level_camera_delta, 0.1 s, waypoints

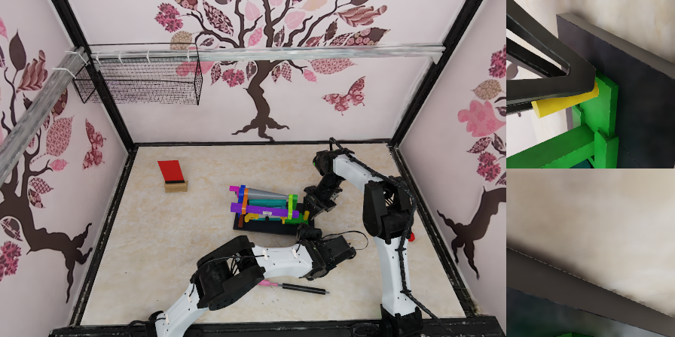R 189 858 502, -40 86 -31, 62 0 -79, 25. L 157 834 432, -6 51 86, -8 85 -52, 25. Camera 894, 0 77 64, 100 0 0

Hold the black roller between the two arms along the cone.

R500493501501500500499 L500500500500500500499
